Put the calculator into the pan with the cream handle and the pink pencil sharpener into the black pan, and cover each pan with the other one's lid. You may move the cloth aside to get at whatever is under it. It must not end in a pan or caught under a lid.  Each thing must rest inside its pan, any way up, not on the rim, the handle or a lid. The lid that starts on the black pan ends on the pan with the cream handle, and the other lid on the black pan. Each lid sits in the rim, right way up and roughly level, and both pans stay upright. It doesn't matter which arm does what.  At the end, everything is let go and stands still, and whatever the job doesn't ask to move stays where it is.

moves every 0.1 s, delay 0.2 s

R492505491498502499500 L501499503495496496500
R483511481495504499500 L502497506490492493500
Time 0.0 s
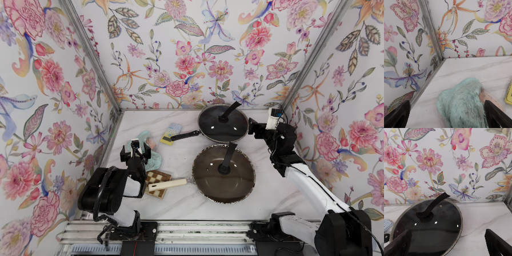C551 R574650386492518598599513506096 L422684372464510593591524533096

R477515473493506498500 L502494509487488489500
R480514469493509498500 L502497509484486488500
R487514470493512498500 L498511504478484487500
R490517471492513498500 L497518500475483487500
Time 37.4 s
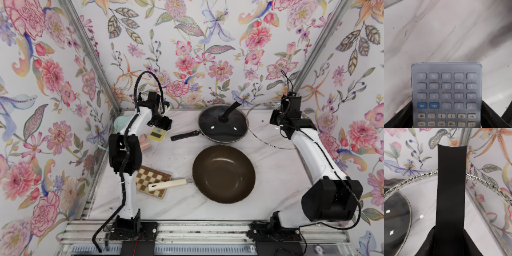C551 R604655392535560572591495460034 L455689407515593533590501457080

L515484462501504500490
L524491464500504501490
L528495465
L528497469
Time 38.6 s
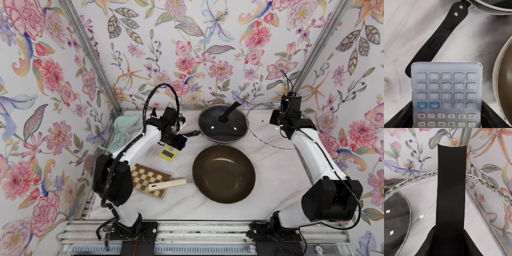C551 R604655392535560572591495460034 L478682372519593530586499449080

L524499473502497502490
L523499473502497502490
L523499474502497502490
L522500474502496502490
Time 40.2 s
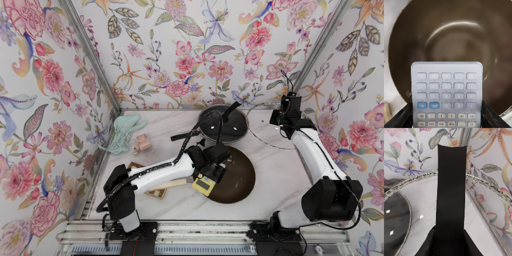C551 R604655392535560572591495460034 L519682335523593529582498444080

L528518531503499503490
L526521532503500503490
L524524533503500503490
L518533529502500503490
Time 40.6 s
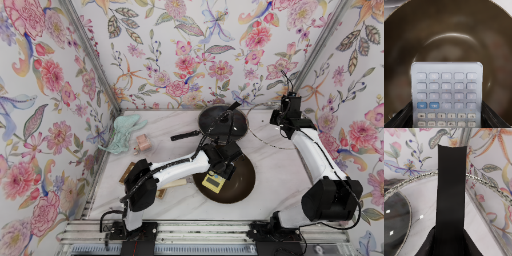C551 R604655392535560572591495460034 L530687340521593529583499444080

L513540523502501503490
L506544515502501503490
L503543510502501503490
L499541507501501503490
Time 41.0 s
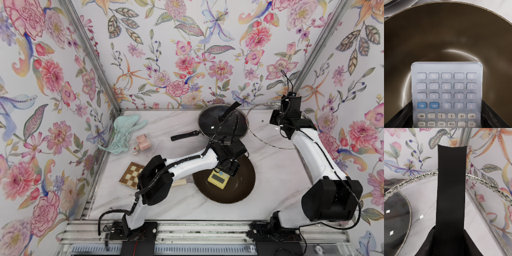C551 R604655392535560572591495460034 L536695347521593530583499445080

L498537507501501503490
L498532507502501503490
L498529507502501503490
L497527506501500503490
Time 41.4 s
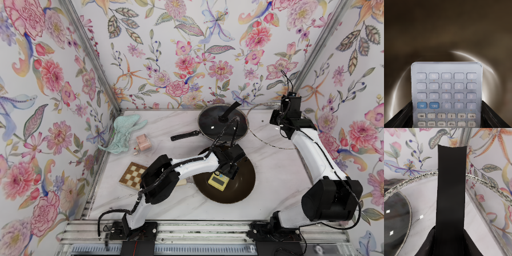C551 R604655392535560572591495460034 L537703347521593530583499444080

L496525506501500504490
L495525505501500504490
L495525505501500504490
L494526504500500505490
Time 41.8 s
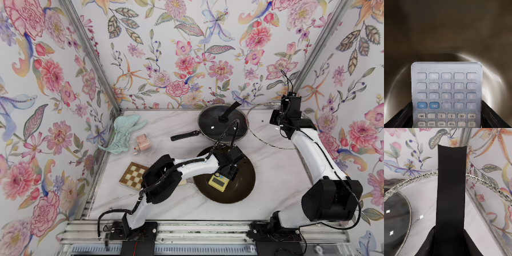C551 R604655392535560572591495460034 L538707348522592531583499444080

L494525504500500505490
L493522504500500505490
L493519503500500505490
L493517504500500505490
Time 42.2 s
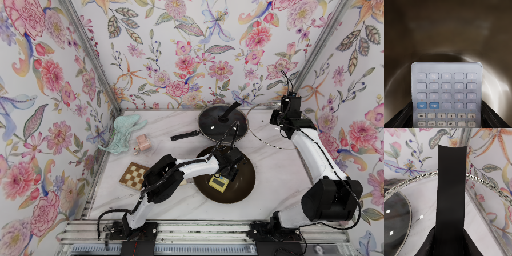C551 R604655392535560572591495460034 L538710348523592531583498444080

L493517503500500505490
L493517503500500505490
L493517503500500505490
L492515503500500505490
L493510503501500503490
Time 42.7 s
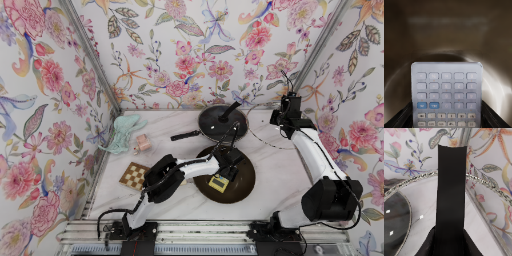C551 R604655392535560572591495460034 L538711348522593531583499444080

L495503504
L498499503
L501497502
L501497501
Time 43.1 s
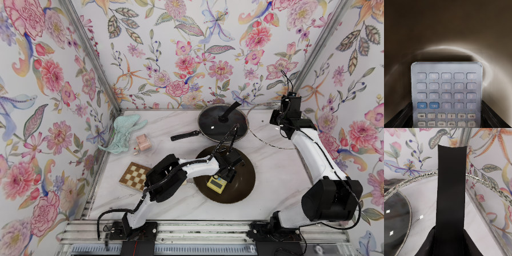C551 R604655392535560572591495460034 L536715348519593530583502444080

L501497500
L501498500
L501498500
L501498499
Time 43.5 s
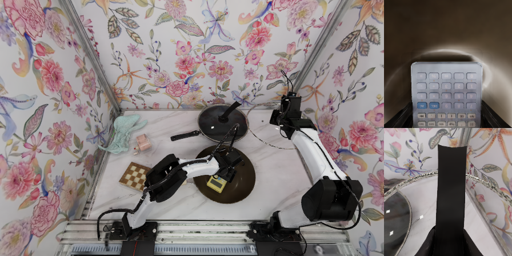C551 R604655392535560572591495460034 L536715349519593531583502444080

L501498500
L501498500
L501498500
L501498499
L501498499
L501498500
L501498500
L501498500
L501498500
L501498500500500500516
L501498500500500500516
L501498500500500500514
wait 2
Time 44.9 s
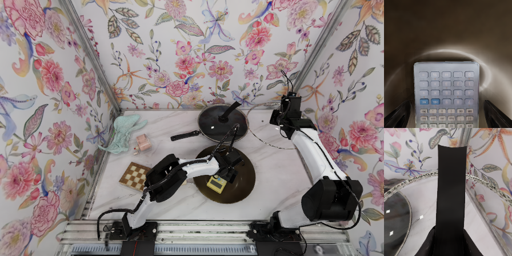C551 R604655392535560572591495460034 L536715349519593531583502444094

hold
L499487499
L498473499
L499460499
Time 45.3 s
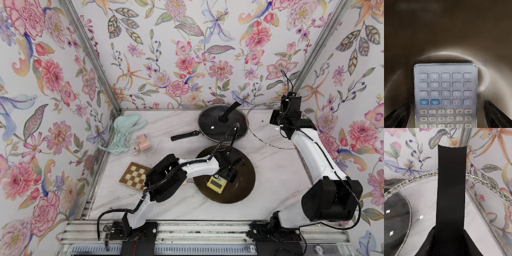C551 R604655392535560572591495460034 L537714349519593531583502444094

L498452498
L495451501501501500500
L493454504501501500500
L489463513504502499500
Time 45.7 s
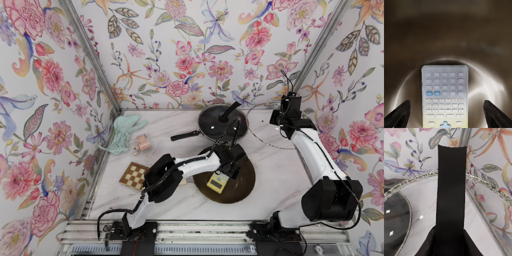C551 R604655392535560572591495460034 L538703350520592532583501444094

L487469523506503497500
L486476533509505495500
L488479539512506493500
L493483541513507491500
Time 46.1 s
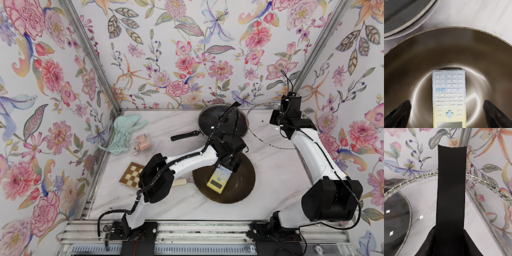C551 R604655392535560572591495460034 L537691354524590536582501443094

L497485540514509489500
L501486542515510487500
L502485542515510486500
L504483544516510485500
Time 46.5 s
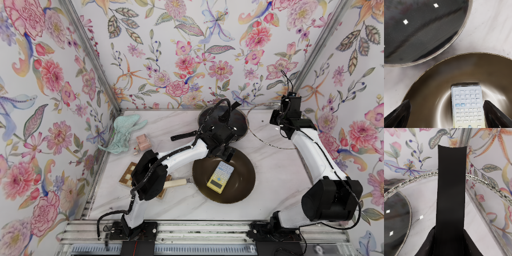C551 R604655392535560572591495460034 L532687367531584545580503440094

L505483544516511484500
L505484544516511484500
L505487544516511484500
L505491544516511484500
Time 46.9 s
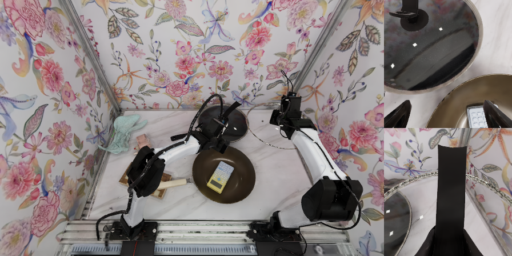C551 R604655392535560572591495460034 L530685381542573553577502436094

L506499543515511485500
L507508529510510490500
L507513525509510492500
L507510522508510492500
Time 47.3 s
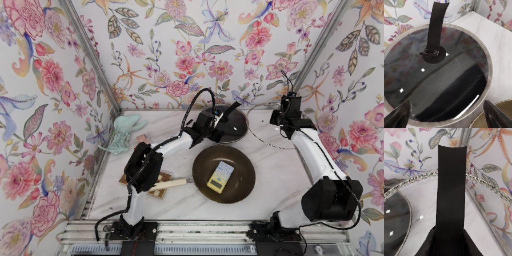C551 R604655392535560572591495460034 L528679396555558561574501433094

L506508523509509491500
L503509518506507493500
L504505516506506493500
L506503514506506494500
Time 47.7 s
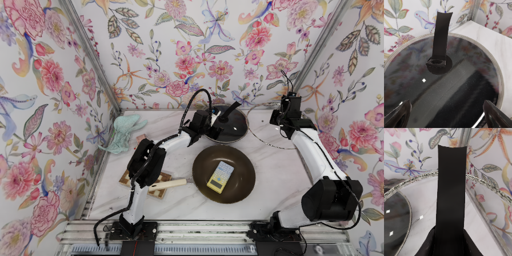C551 R604655392535560572591495460034 L528681403561550561570501429094

L506503514506506494500
L505504514506506494500
L503503513505505495500
L503502513505505495500
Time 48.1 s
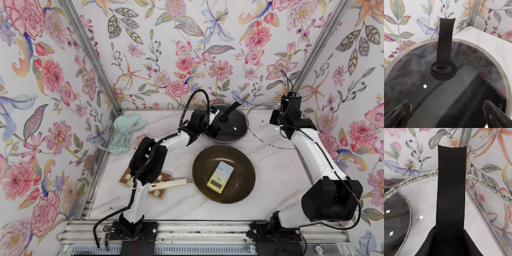C551 R604655392535560572591495460034 L528682406565545562569501427094

L504502513505505495500
L504503512505505495500
L504505508504505496500
L504506505503504497500
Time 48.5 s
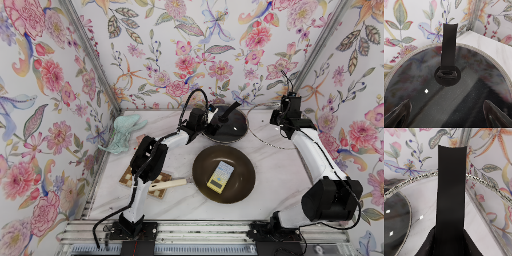C551 R604655392535560572591495460034 L528681410567541562568501426094

L504505503502504498500
L504505503502504498500
L503506503502503498500
L503506503502503498500
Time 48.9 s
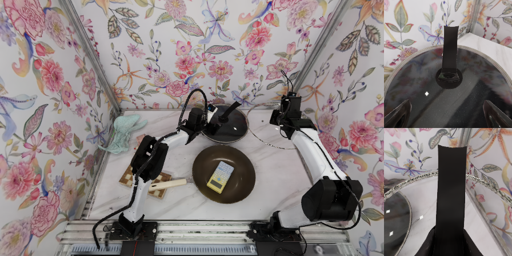C551 R604655392535560572591495460034 L528681411568539562567501426094

L502507503
L501505501
hold
L500498500
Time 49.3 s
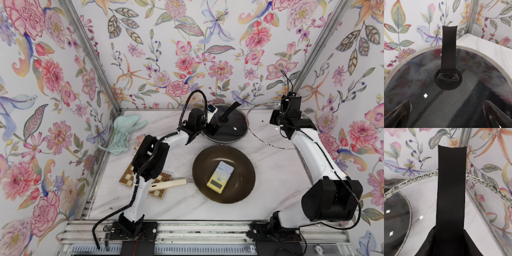C551 R604655392535560572591495460034 L529683411570538561565501424094

hold
hold
hold
hold
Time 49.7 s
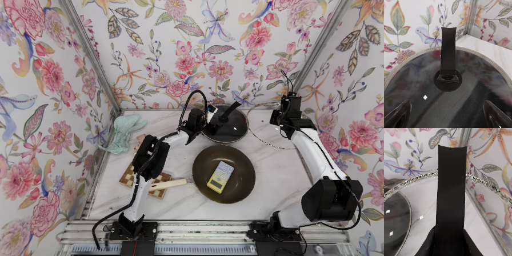C551 R604655392535560572591495460034 L529682411571536561565501424094

L510503508
L521506517499501501500
L530508524499502501500
L531514520497502502500
L523517510496502503500
L521518505495502503500
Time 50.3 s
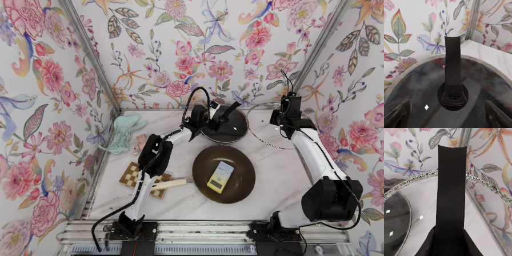C551 R604655392535560572591495460034 L534681419572533562564503424094

L519517503496502503500
L516513503496501502500
L515514501496501502500
L514513500496500502500
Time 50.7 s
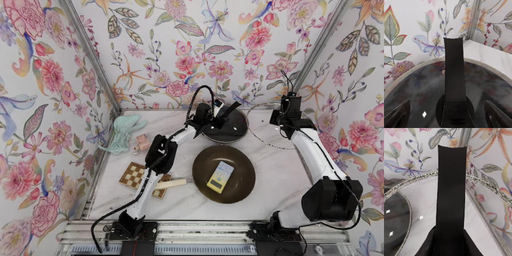C551 R604655392535560572591495460034 L539684424572534560564502423094

L514512500497500502500
L512513499496500502500
L509511498496500502500
L506510497496500502500
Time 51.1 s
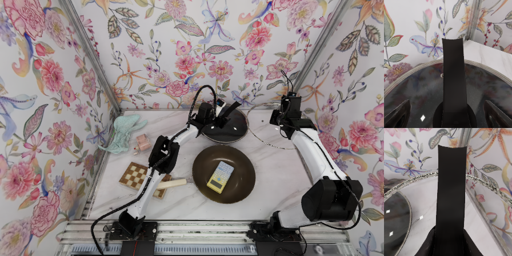C551 R604655392535560572591495460034 L542685426573534560563502422094

L505509496497500502500
L505508496497500502500
L505508496497499501460
L505508496498499501460
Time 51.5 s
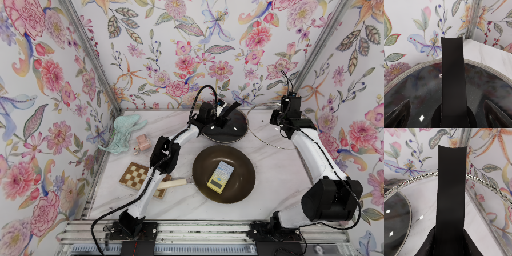C551 R604655392535560572591495460034 L543686426573535559563502422094

L504507496498500501460
L503507497498500501460
L500506499498499501460
L498504501499499501468
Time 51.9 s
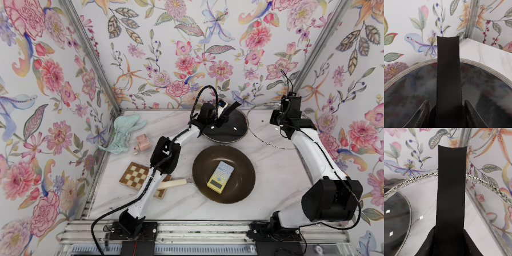C551 R604655392535560572591495460034 L545686425573536558562502422039

L498504501499499501468
L498504501499499501468
L498499501
L498494501
L498494501
L499494500
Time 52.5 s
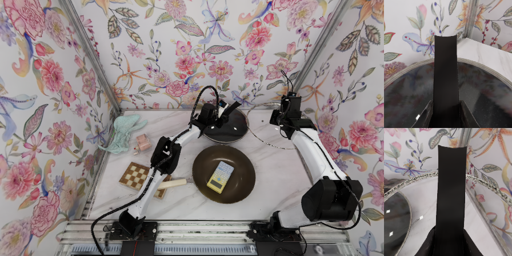C551 R604655392535560572591495460034 L545687424573536558562502421033

L499494500
L499494500
L499494500
L499494500
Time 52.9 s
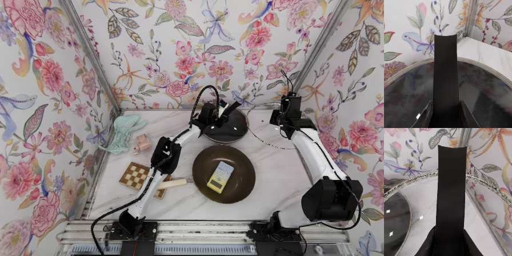C551 R604655392535560572591495460034 L545687424573537558562502421033

L500494499
L500494499
L500494500
L499494500
L500494500
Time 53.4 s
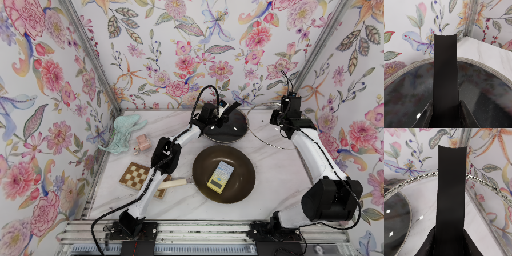C551 R604655392535560572591495460034 L545687424572538558562502422033

L500494500
L500495500
L500495500
L500495500
L500495500
L500495500
L500495500
L500495500
L500495500
L500495500
L500495500
L500495500
L500495500
L500495500
L500493500
L500490500
L499490500
L499490500
L500490500
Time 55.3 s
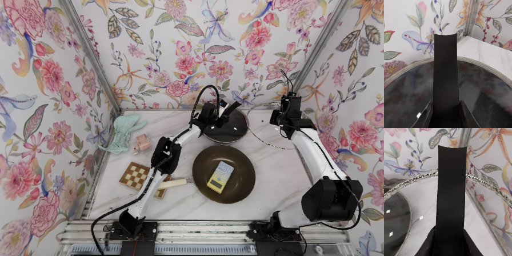C551 R604655392535560572591495460034 L545687424572538558562502422033

L499491500
L499491500
L500491500
L500485500502500497490
L500480500503500495490
L500474501503500495490
L500469501504500495490
L500462501504500495490
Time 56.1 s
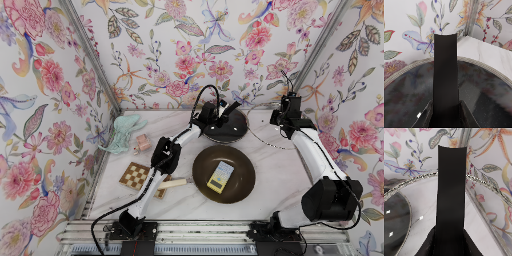C551 R604655392535560572591495460034 L545686424572539558562501422033

L500455502505500495490
L501457502505500495490
L501458503507501495490
L503456504510501494490
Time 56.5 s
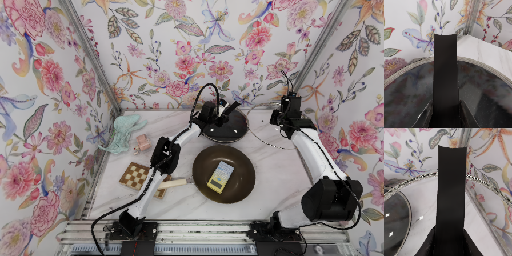C551 R604655392535560572591495460034 L545686423571542557563499422033

L503457505511501494490
L503456506513501494490
L503456506513501494490
L503457506513501494490
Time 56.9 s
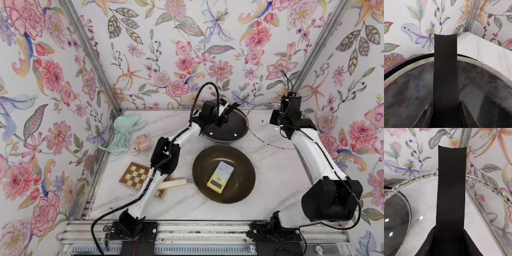C551 R604655392535560572591495460034 L544686423570544556564496423033

L503457506513501494490
L503458506513501494490
L503459506513501494490
L496458494513503494490
L489457482512504494490
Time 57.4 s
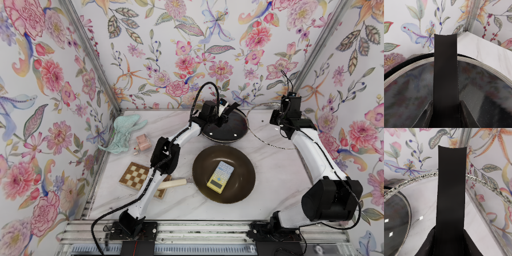C551 R604655392535560572591495460034 L544686423570545556564496423033

L483460471511505495490
L484464468511507494490
L488471467511508494490
L490481465510509495490
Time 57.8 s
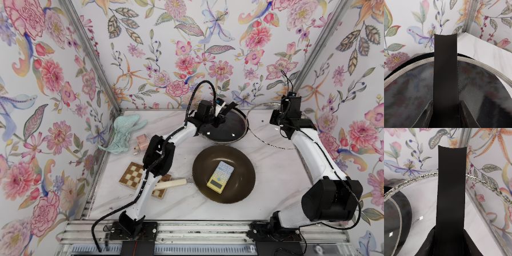C551 R604655392535560572591495460034 L538679416570544556563497423033

L492489463508509496490
L493494462507510497490
L495495461507510497490
L497495460507510497490
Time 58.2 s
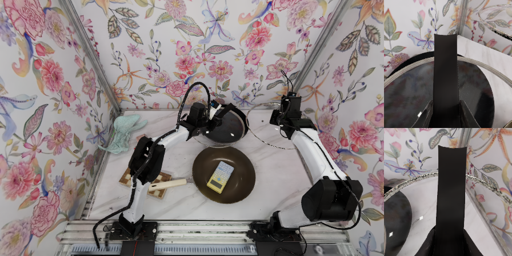C551 R604655392535560572591495460034 L531672404573541554560498420033

L500495458507509496490
L503496456507510496490
L506498455507510497490
L511502453506511497490
